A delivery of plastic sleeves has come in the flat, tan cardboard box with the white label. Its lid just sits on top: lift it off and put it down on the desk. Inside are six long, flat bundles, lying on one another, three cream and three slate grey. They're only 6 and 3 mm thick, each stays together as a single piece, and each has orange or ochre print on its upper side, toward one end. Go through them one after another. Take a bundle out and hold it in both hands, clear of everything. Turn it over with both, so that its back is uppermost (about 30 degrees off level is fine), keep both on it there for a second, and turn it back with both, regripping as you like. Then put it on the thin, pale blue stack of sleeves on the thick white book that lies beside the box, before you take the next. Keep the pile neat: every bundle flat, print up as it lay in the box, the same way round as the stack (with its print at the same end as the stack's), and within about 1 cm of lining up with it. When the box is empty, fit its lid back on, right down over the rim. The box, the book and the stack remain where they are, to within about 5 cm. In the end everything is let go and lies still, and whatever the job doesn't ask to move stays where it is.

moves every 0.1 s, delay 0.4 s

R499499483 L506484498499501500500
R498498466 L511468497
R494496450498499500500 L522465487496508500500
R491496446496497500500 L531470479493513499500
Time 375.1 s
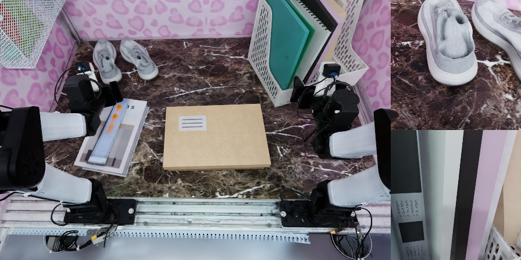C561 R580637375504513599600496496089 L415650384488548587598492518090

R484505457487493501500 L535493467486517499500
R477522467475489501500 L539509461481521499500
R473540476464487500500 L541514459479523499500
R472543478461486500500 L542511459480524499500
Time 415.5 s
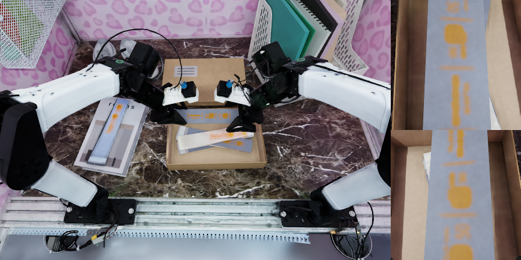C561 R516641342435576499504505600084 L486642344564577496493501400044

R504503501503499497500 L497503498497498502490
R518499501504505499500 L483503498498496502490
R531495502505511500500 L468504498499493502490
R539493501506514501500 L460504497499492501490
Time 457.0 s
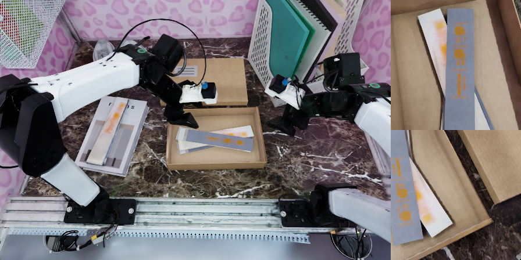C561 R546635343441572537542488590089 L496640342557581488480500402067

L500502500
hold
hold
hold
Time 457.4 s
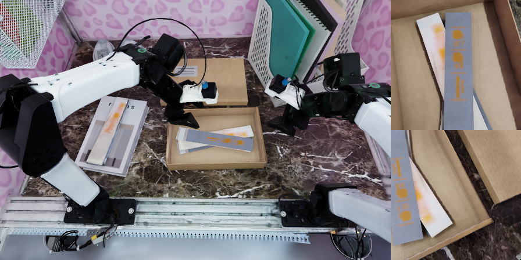C561 R546635343441572537542488590089 L497639342558581488479500402067

L503516500502499497492
L506530500505500494492
L508543499506500492495
L509530502507500492500
L512526508507499491500
L513526510506499492500
L511532506504499493500
L508527503503499495500
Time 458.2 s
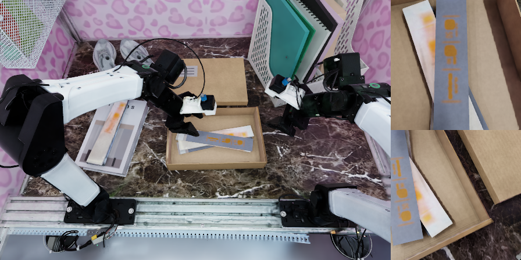C561 R546635343441572537542488590089 L496650340559580488478501402060

L507520503501499497500
L506515504499499498500
L503515503498499500500
L502514501497499501500
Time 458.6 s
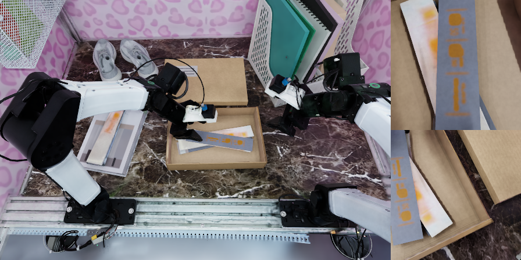C561 R546635343441572537542488590089 L498661340563577490479505402060

L502510501
L502507502498499500500
L502507503
L502507502498499500500
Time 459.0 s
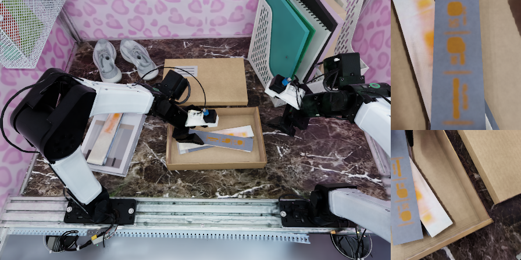C561 R546635343441572537542488590089 L499666341563577489479503402060

L502507502498499501500
L502505503
L502502503
L501501502
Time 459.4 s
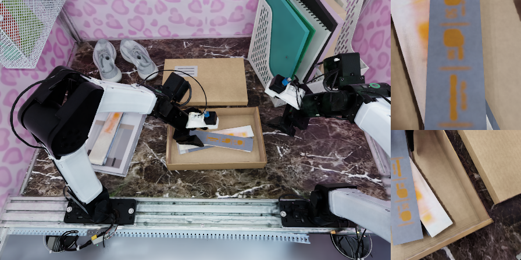C561 R546635343441572537542488590089 L499669341562578487479501402060

L501501502
hold
hold
hold
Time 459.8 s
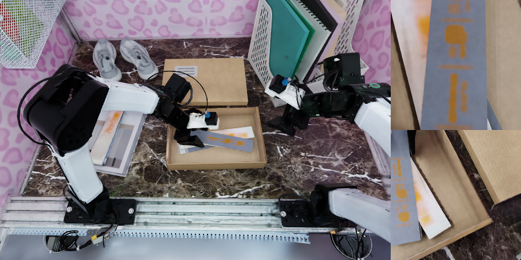C561 R546635343441572537542488590089 L500670341561578486479500402060

hold
L500496501501499499500
L500493501502500498500
L500493501
L500494501
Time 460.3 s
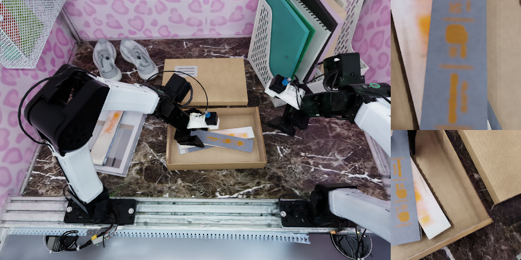C561 R546635343441572537542488590089 L500671341561578486479499402060

L499497500501500499500
L499500500500500500500
hold
hold
hold
hold
L499496500501500499500
L499492500502500499500
L499493500
L499493500
L499496500
L499499500501500500500
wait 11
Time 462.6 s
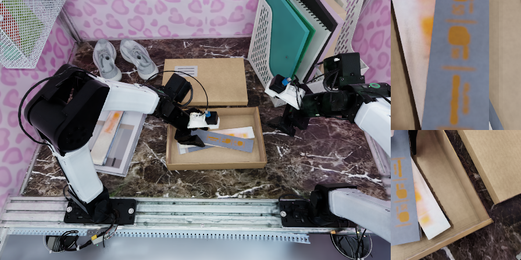C561 R546635343441572537542488590089 L500671341562578487479500402060

hold
hold
hold
hold
L500500500499500500495
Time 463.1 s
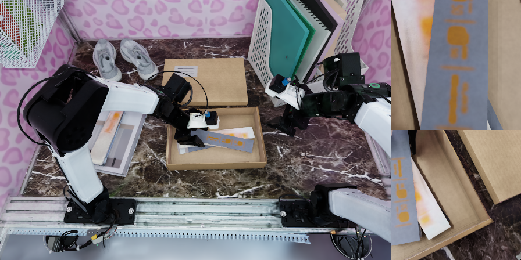C561 R546635343441572537542488590089 L500670341562578487479500402060

L500500500499500500495
L500500500499500500492
L500500499499500500492
L500500499500500500492
L501500499500500500492
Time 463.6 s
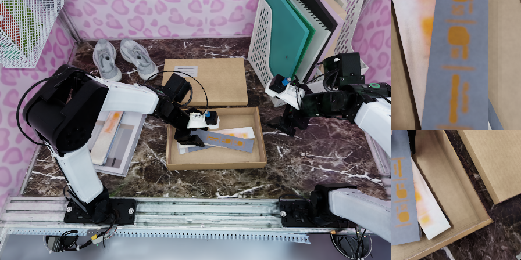C561 R546635343441572537542488590089 L500670341562578487480500402057

L500500500500500500492
L500500500500500500492
L500500500500500500495
L500500500500500500495
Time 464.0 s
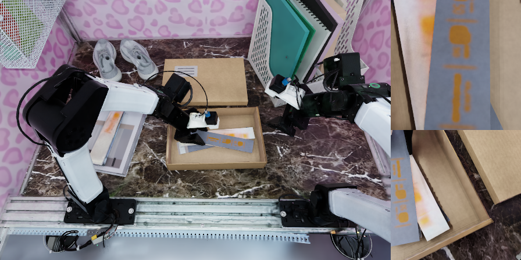C561 R546635343441572537542488590089 L500670341562578487480500402047

L500495500501500499506
L500490500502500498500
L499473500507500495500
L498459500510500493500
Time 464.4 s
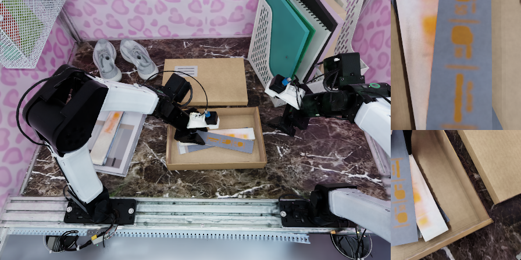C561 R546635343441572537542488590089 L500670341562578487480500402046

L495450501511498492500
L492449502510497493500
L478461501501491499500
L466471501492486504500
